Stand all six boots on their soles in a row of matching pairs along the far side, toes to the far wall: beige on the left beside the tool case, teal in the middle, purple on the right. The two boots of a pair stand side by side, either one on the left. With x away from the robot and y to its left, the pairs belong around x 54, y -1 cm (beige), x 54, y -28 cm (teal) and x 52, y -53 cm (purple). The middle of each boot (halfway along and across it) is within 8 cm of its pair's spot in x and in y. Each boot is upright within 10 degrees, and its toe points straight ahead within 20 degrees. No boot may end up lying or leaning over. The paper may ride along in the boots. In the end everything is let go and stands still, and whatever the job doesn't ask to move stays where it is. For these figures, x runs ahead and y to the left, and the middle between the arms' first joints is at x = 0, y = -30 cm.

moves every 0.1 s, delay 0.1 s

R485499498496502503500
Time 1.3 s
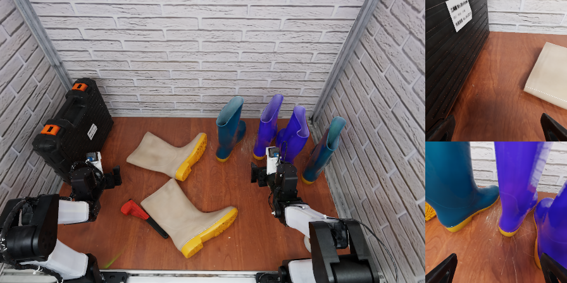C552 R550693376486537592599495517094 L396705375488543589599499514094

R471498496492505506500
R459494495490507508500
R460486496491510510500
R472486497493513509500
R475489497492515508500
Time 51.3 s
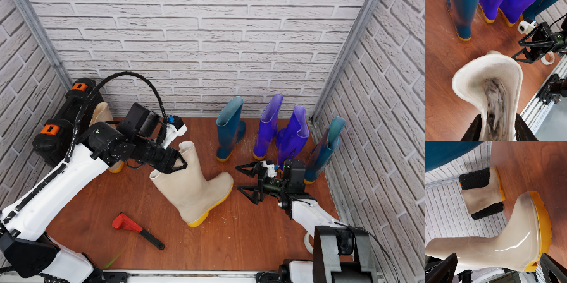C552 R522684352411526538515595471094 L478650346558578524571466439035

R507519494492503497500 L512483503505502492490
R507518495493503497500 L511483502505502492490
R507517496493504497500 L510484501504502493490
R507517496493504497500 L508487499503502494490
R506516496493504497500 L505490498502501496490
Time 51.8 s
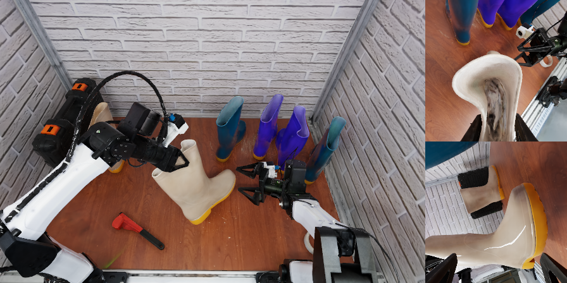C552 R522684352411526538515594470094 L480649347561575526570465437035

R505515496494503498500 L502492498
R503512496495502498500 L500494498
R502509497496502499500 L499495498
R501505498 L499496498
R500503499 L499496498
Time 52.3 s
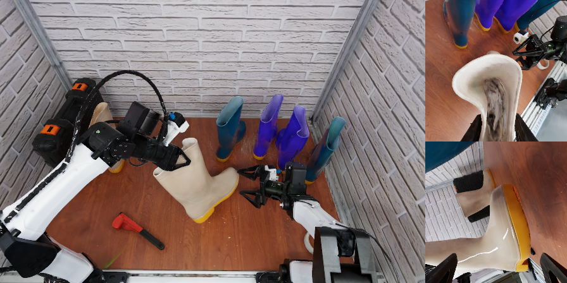C552 R524688351413530538517592465094 L481647347563573526569464437035

L499498499
hold
R499498501
R499498501
R499498501
R499498501
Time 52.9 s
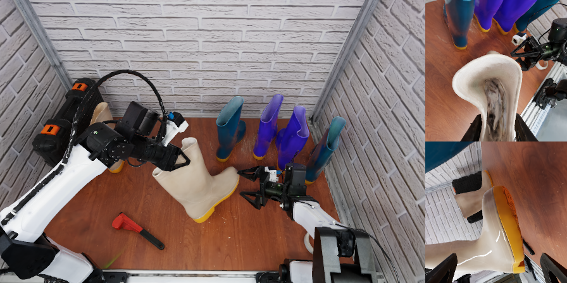C552 R524688350413531539517592464094 L480646347563573527568464436035

hold
hold
hold
hold
R507497501503502496484 L489500512502497504490
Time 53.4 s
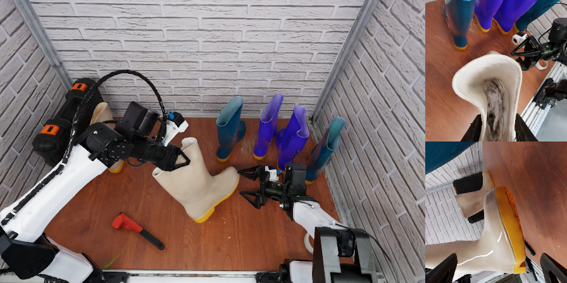C552 R524688351413531539516592464094 L480646347563573527568464436035

R513495501506505492484 L478499523504494508490
R514494501507506491491 L476498525504493509490
R517494503508507489500 L469500534505491513490
R519497504507508487500 L466506538505490515490
R521498504507509486500 L463511538504490517490
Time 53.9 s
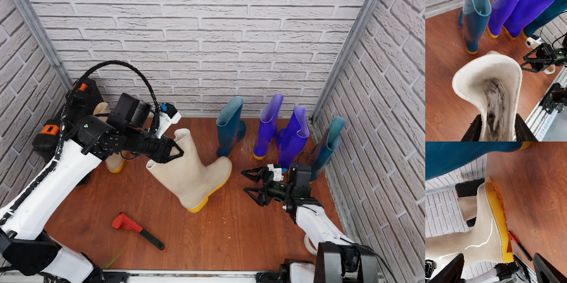C552 R527685351418534547521593470079 L475642353559573534573470439035

R523495505508510485500 L460513539503488518490
R524493505509510485500 L458511538503488518490
R524492506509510485500 L458509538503487517490
R524492507509509484500 L457508539502487516490
R525491507509509484500 L457509539502486515490
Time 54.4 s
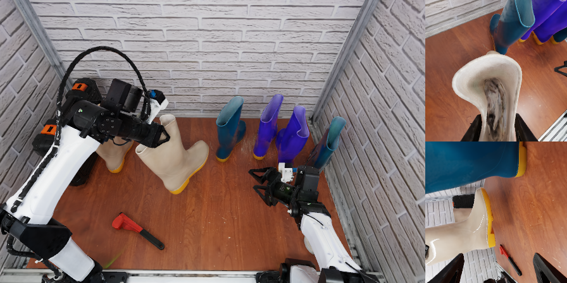C552 R535683352430540560533592477079 L462641366543578546584484448035

R525490508509509484500 L456511538501485514490
R526488508509509484500 L455513537500484513490
R526487508509509484500 L454514537499484512490
R527486508510509484500 L455513537500484511490
R528486508510509483500 L454515537499483510490
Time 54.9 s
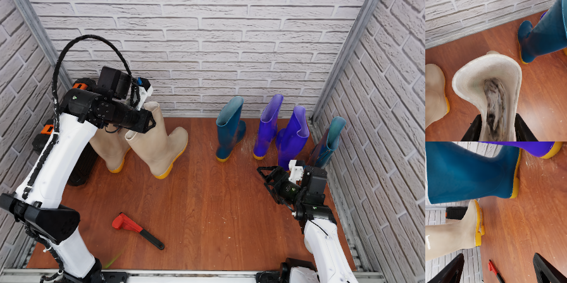C552 R543680354445543571545587482079 L449641379529579554592492463035

R529485508510509483500 L454516537499483510490
R528484508509509483500 L455516536499483509490
R532481509510510481500 L455518536498484508490
R536478509511512478500 L455520535497485507490
R540476509513513476500 L462523529497487507490
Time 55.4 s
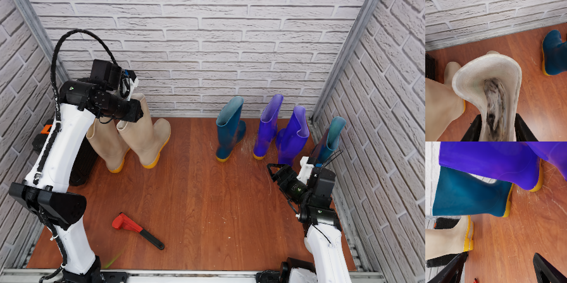C552 R554676356464543583561578486079 L435644393516580558598495480035

R542475509513513475500 L468528522497489507490
R543473509513514475500 L477531513497492506490
R543470510514514475500 L483534510498494506490
R541467509515514474500 L485524507499495505490
R541464509515514473500 L485506503502496505490
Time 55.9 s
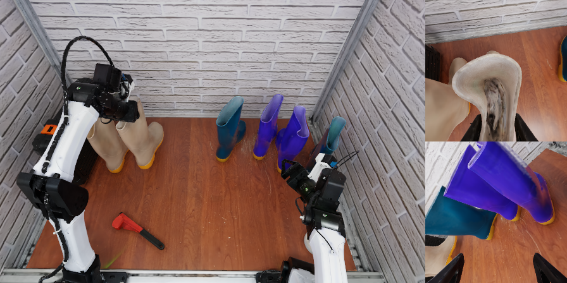C552 R567671358486539591575564484079 L430655397512584554599496486035

R540464508515514473500 L485490503506496505490
R540465508514515473500 L485487504506496505490
R539465508514516473500 L485490501504496505490
R537466508513517474500 L485495499502496505490
R536469509511518474500 L486497499501496505490
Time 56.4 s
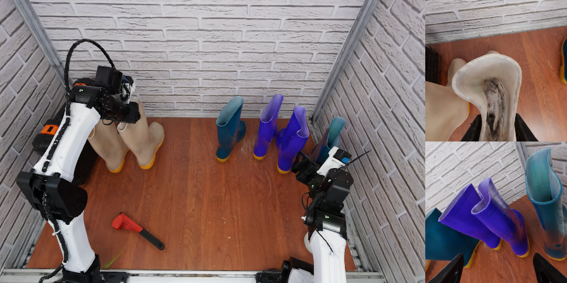C552 R580661361510524596588543480079 L430656399511582556599496486035

R534474511509518475500 L488497499501497504490
R531477513508519475500 L492499499500498503490
R527476515508519475500 L497502499
R524476516507519474500 L500503499
R523476515507519475500 L502504499
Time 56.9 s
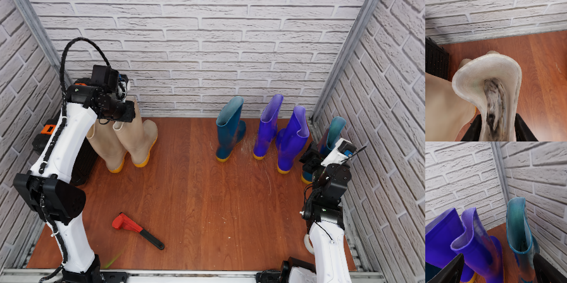C552 R590654366534509594592520465079 L426654399506581558599500490035

R519479510506516481500 L502503499
R517479509507514484500 L502503499
R514479508507513486500 L502503499
R512482509506511487500 L502503499
R509485507504508490500 L502503499
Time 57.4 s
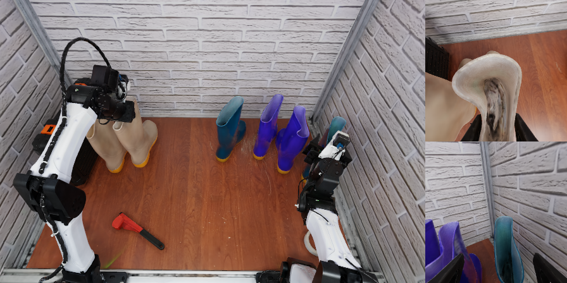C552 R596651371548497587588503452079 L426654398506582557599500490035

R508486506504506492500 L502502499
R507488506504505494500 L502502500
R506492508503504495500 L502502500
R506495509503503496500 L501502500
R505494508503502496500
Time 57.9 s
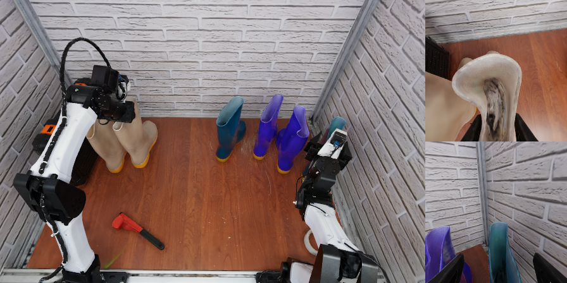C552 R599651373553492584585498447079 L426654398506582557599500490035

R504492506503502497500 L501502500
R503491504502502498500
R502491503502502498500
R503492503
R503492503
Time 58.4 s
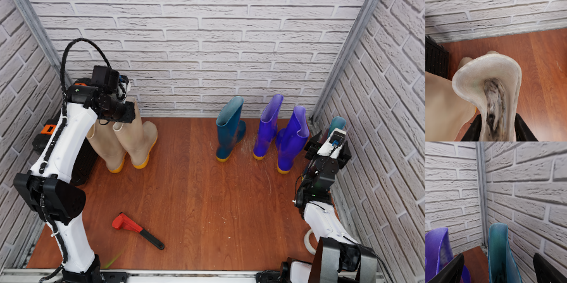C552 R599651374553490584584498446079 L426655398506582557599500490035

R502494503
R501496502
hold
hold
hold
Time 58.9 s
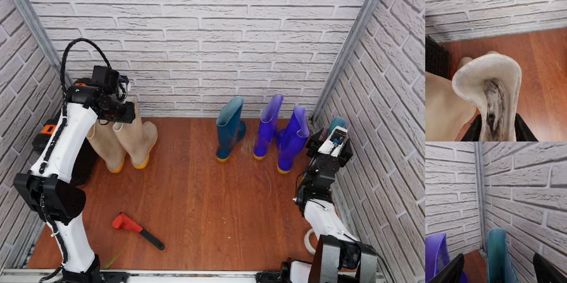C552 R600649375555488583583497445079 L426655398506582557599500490035

hold
R504508505500498500500 L496505504
R509515510500496500500 L492511507
R513525517500495500500 L491515508
R514528520500495500500 L489513509
R512526520502496500500 L489508509503499500490
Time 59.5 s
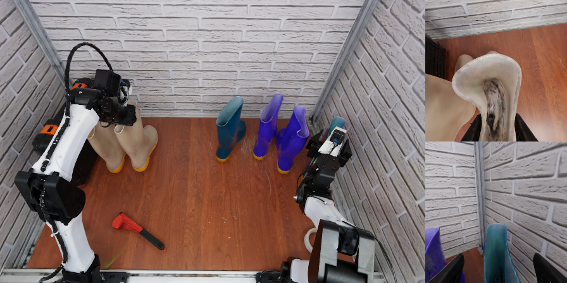C552 R603655379554490584584495446079 L426660398506584554599500489035

R510520520504496500500 L492502509504499500490
R508510516506497500500 L495499508505500500490
R508504512506498500500 L496499506505500500490
R505504507504498501500 L495501504504499500490
R503508504 L495502504503499500490
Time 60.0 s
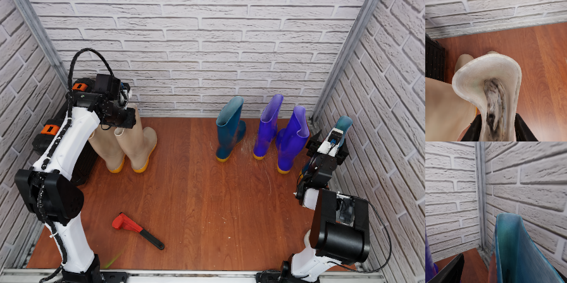C552 R607661386552486584585496447079 L424664400506583555599500489035

R502511502498498503460 L495501505
R502513502497498503460 L495502505
R502513502497498503460 L495501505502499500539
R502514501496498503460 L495501504501499500539
R502513501496499503460 L495502503501499500533
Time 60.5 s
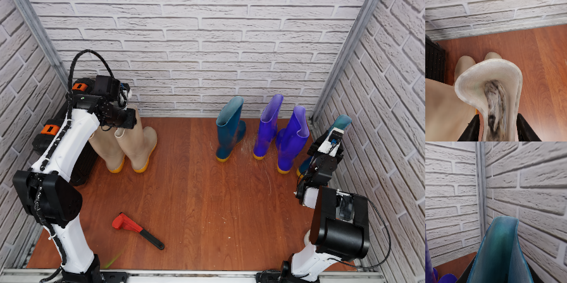C552 R607661386551484584585497448041 L425661402507579561599500489071

R501513501496499503460 L494511495495499500500
R501513501496499503490 L495518493492499501500
R500512501496499502490 L497519492492500501500
R500512502496499502490 L499518492492500501500
R499508502496500502490 L499505484493500501500
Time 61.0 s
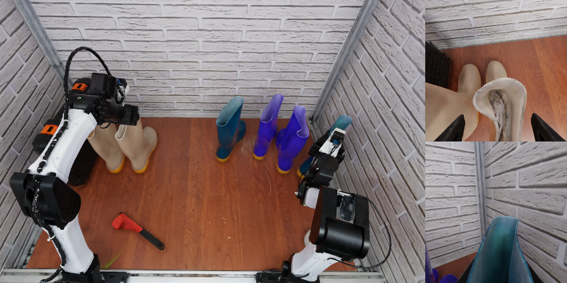C552 R608661386551484584585498448040 L423660402506579561599500490073

R499503502496500502490 L498491477494500500500
R499499502496500502490 L498481476496500500500
R499489501497500501490 L498467470498498499485
R499479499497500501490 L499455464501496499485
R498475498 L501458456500492498492
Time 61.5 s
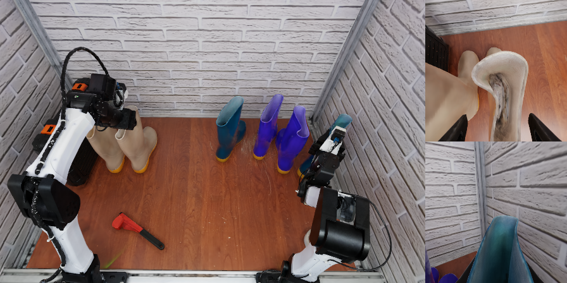C552 R608661387551487585585498448040 L422660395505584554599500490063

R498469498 L503468450497489497500
R498468497503500498490 L504480461496490497500
R497468496505500497490 L506494461494487497500
R497469495507500497490 L506504460492484497500
R498469495508500496490 L506507460492484497500
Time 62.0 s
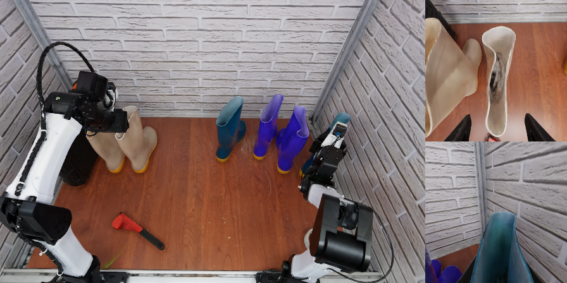C552 R608661388551496586586497449039 L424650379502586551600496502058

R498469495508500496490 L506509457492482496500
R498468495508500496490 L505513458492481496500
R498469495508500496490 L505515461492481497500
R499469495509501496490 L505518462492481497500
R500469496510501495490 L505521463492480497500
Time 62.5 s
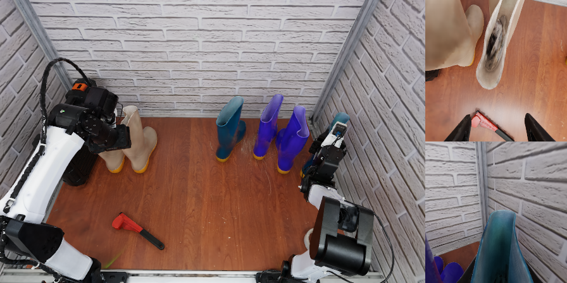C552 R607661387550498587586496450039 L427655365499591542598493518058

R500470496510501496490 L504522464492481497500
R500470497510501496490 L505523465492481497500
R500471497510501496490 L505524465493480497500
R499472498510501496490 L505525466493481498500
R500472498510501496490 L505526466493481498500
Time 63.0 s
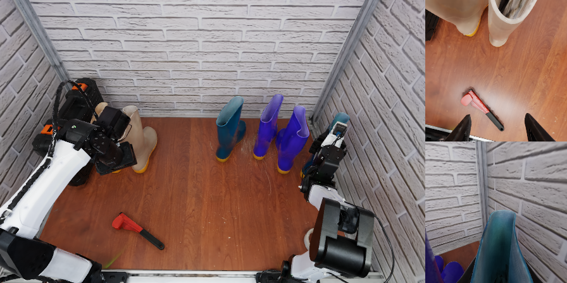C552 R607660387550499587586496450039 L431667349496596529591492540058

R500473498510501496490 L505526467493480498500
R500475498509500496490 L505526467493481498500
R499479498508500497490 L507527468493481497500
R499484499506500498490 L508528469493481497500
R499491500504500499490 L510529469493481496500
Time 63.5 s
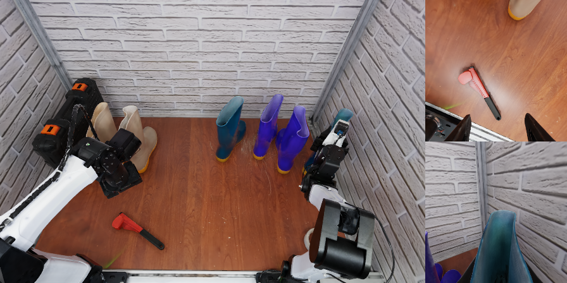C552 R607654387551491586586497449039 L433678336493598517582495558058

R499497500 L511531470493481496500
L511532471493481495500
R500505501 L511533471493481495500
R500505500 L509522480495485496500
R500505501 L509520483496487497500
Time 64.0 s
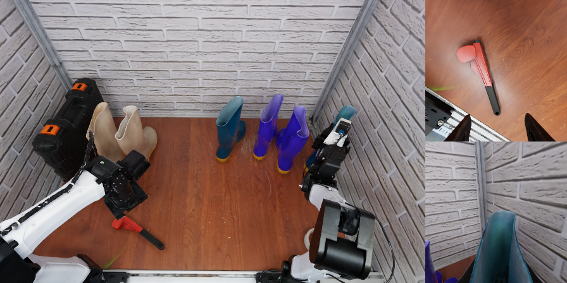C552 R608652386551488585586497449039 L436690326495600507570498571058

R500505501 L509519485496488497500
R500505501 L507522482495489498500
R500505500 L506519483495490498500
R500505501 L505513488497492498500
R500505500 L504511491498494499500
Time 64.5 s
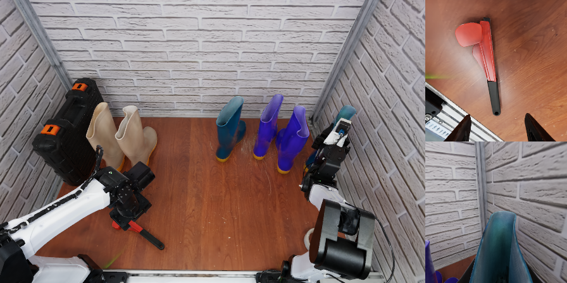C552 R608652386551488585586497449039 L439699321498600502560500580058

R500504500 L503510492498496499500
R500504500 L501510492498497500500
R500504500 L500510492498497501500
R500504501 L500509493498498501500
R500504500 L500509492
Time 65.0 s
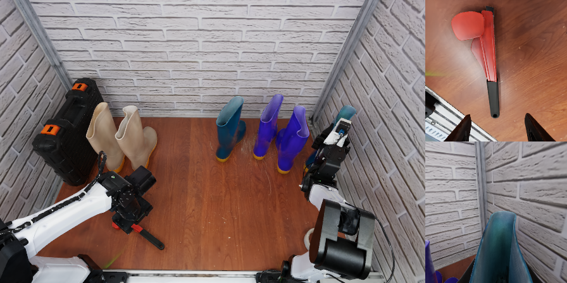C552 R608652387551489585586497449039 L440702320500600501558499582058

R500504500 L500509493498498501500
R500503500 L500507493498498501500
R500503500 L499504494
R499502500 L499502494
L498502493497499502500
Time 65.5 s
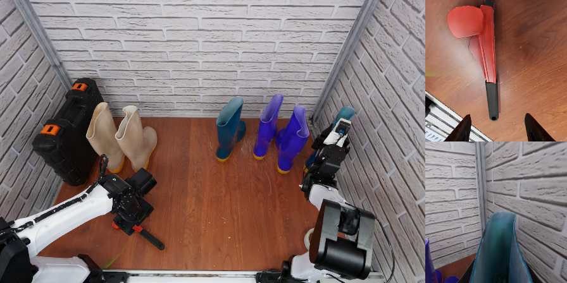C552 R608653387551489585586497449039 L441704320501600502556498583058

L498502492497500502500
L498502492497500502500
L497502493497500502500
L497502494498499502500
L497501495498499502500
L498501497
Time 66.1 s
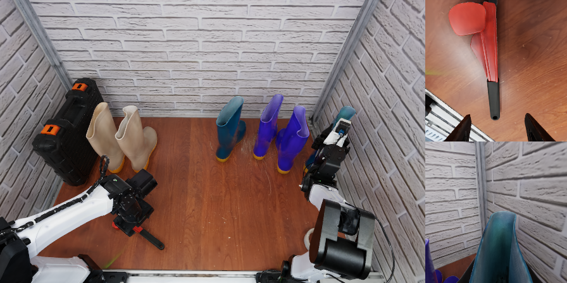C552 R608653387551489585586497449039 L441704319500600500556499583058

L498500499
hold
hold
hold
hold
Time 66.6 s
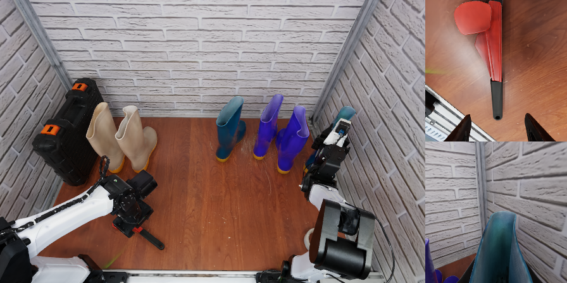C552 R608653386551490585586497449039 L440705318500600499556501583058

hold
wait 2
L500510501
L500520501
L500532502
L501539504
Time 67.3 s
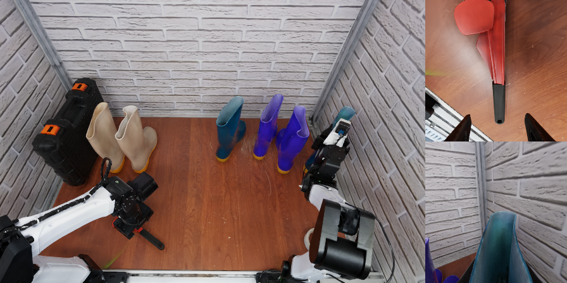C552 R608653386551490585586497449039 L440708317498600497556503583058

L504536508503501498500
L506531511505501497500
L507522512505501497500
L506517511505501497500
L505510510504501497500
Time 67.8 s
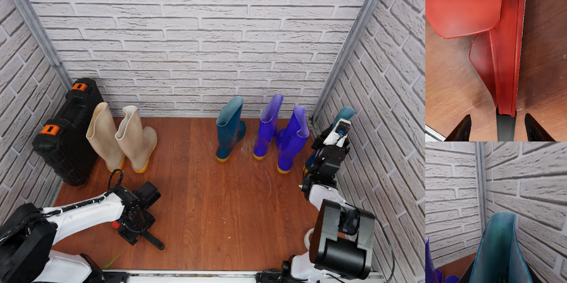C552 R608653386551490585586497449039 L439721316497600496556505583058

L503505507504501498500
L502502506503500498460
L501502505502500499460
L500501504502500499460
L499501503502500500478
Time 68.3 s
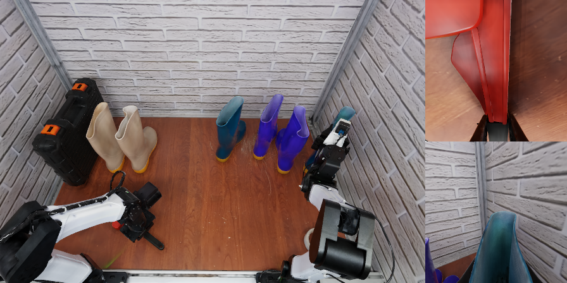C552 R608653386551490585586497449039 L440723317499600498556502583022

L500501503502500500479
L499501503502500500479
L500498503
L499494502
L500490504501501500490
L501487507
L503485514501503500490
L506483519501504500490
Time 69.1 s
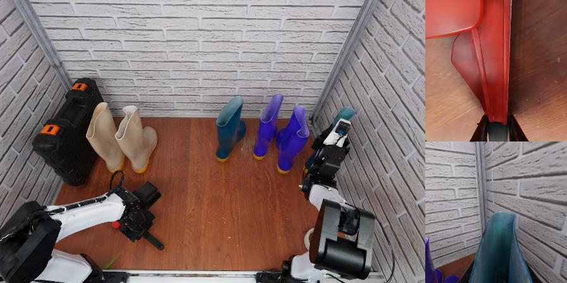C552 R608653386551490585586497449039 L440722318499600498557502582022

L510484525502506499490
L510488525501507500490
L507490518500506500490
L506493516500505500490
L505494515501504500490
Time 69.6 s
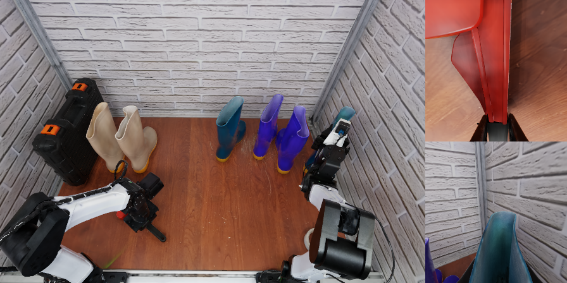C552 R608653386551490585586497449039 L442721325499600499561502579022

L506495514501504500490
L506497513501503500490
L507497514502502499490
L506497513502501499490
L506497512503501499490
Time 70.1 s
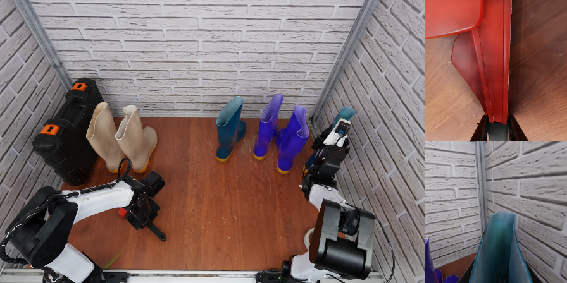C552 R608653386551490585586497449039 L442723327498600497564504577022

L506499510
L506500509
L506501509
L505501508
L505501508
L505501508
L505501508
L505501508
L505501508
L505501507
L504501506
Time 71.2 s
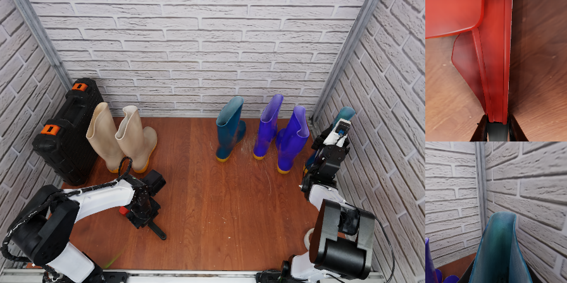C552 R608653386551490585586497449039 L443723328498600497565504576022

L504501506
L504501505
L504501505
L504501505
L504501505
L504501505
L504501505
L504501505
L504501505
R496486496500499499490 L504501505502500499531
R492473491500498498490 L504501505502500499531
R491466488500498497490 L503501505501500499525
R489456486501498496490 L500498499
R487453488500497496490 L499497497
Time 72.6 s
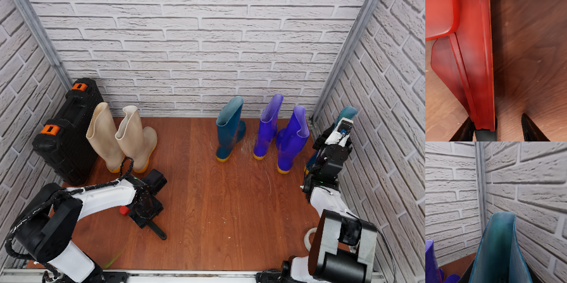C552 R606646382551489585586497448039 L444724330499600501565500576051

R486453490498496496490 L499497496
R484451491498495496490 L499497496
R482451491498495496490 L499497497
R481453491497495496490 L500497498
R486468495497496497490 L501497499
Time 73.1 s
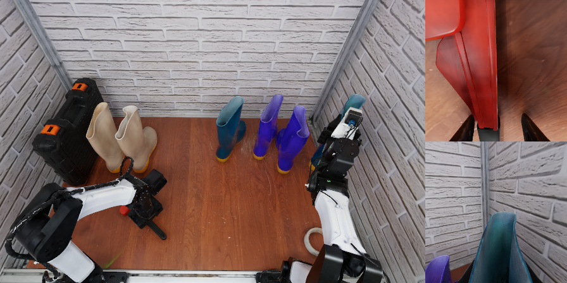C552 R601629377547486587587494452039 L444723330498600499565502576051

R486469494497496497490 L501493500
R485467493496496497490 L501488500
R482460491496495496490 L501484500
R483462491498496496490 L501486500
R478449487500495495490 L500478499
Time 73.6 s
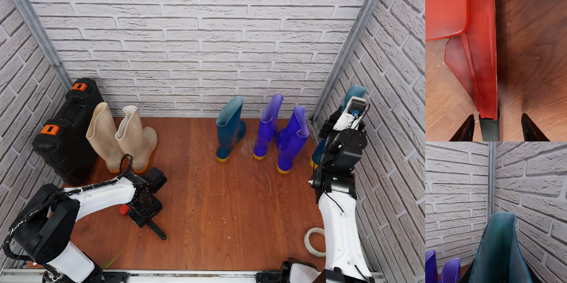C552 R596618374544488589589492455039 L444720330498600499565502576051

R473442485499494495490 L499470498
R470442486498493496490 L495467497500502499500
R471446485498494496490 L491470495500503499500
R473455485497495497490 L486476491499504500500
R482474491495497497490 L488485491498503501500
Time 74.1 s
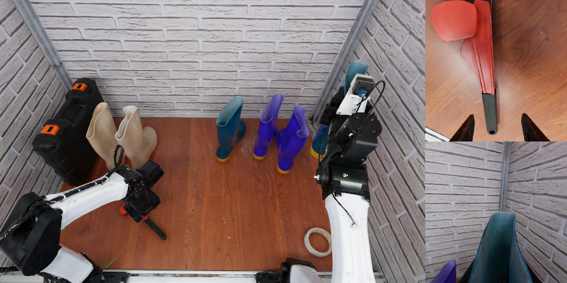C552 R586597370535484592592490463039 L443710331499600501566500575051

R481481495494497498490 L485486491499505501500
R478482498494497498490 L480487492500507501500
R472476499494496498490 L475485491501509501500
R479480501496496499490 L479489491501508501500
R477484504496496499490 L476493488500510502500
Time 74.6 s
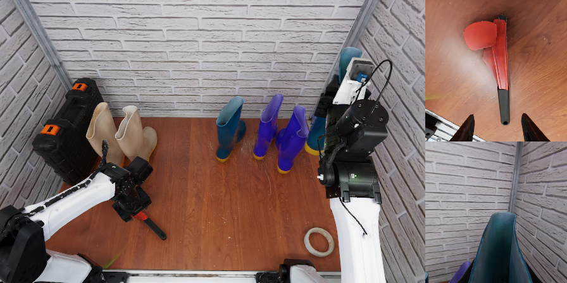C552 R574584365526484595595489472039 L436703328500600502571499571051

R472490508495496500490 L471495486499511503500
R469493511494496500490 L468495485499511503500
R462496514495494501490 L471495486499511503500
R462499514495494501490 L476497488499511503500
R460500514496495502490 L478499488499511503500
